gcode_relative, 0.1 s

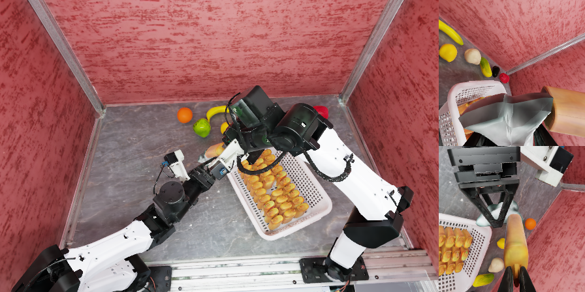R 263 14 338, 38 49 -78, 49 61 62, 5. L 276 62 231, 82 -56 -6, -23 -42 88, 41. Camera -107 44 890, 56 -1 -83, -5 -100 -2

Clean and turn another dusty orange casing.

T1 G91 G1 X-0.5 Y-7.3 Z-6.1 A-0.9 B1.3 C-1.4 S0.0
T2 G91 G1 X0.6 Y-0.6 Z0.0 A-0.2 B0.1 C0.3 S30.0
